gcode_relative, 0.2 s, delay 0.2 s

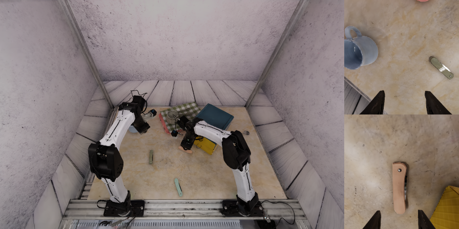R 341 -35 63, 5 9 -100, 90 -45 0, 47. L 383 237 198, 26 -3 -97, -72 -68 -17, 48. Camera -129 57 903, 66 0 -75, 0 -100 0

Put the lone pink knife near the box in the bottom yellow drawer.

T1 G91 G1 X-0.7 Y-0.3 Z-6.6 A-0.1 B-0.2 C0.2 S47.5
T2 G91 G1 X0.0 Y0.0 Z0.0 A0.0 B0.0 C0.0 S49.4
